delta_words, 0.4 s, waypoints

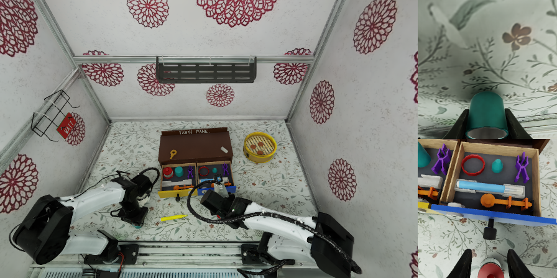R 34 792 334, -13 76 63, 98 0 20, 39. L -317 865 258, -5 98 -20, 96 0 -27, 39. Camera 894, -1 77 64, 100 1 0

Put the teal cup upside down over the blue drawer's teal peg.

R left 5 up 7 away 3 tipnear 4 ccw 1 tipleft 5 open 19 L up 26 tipaway 0 close 11
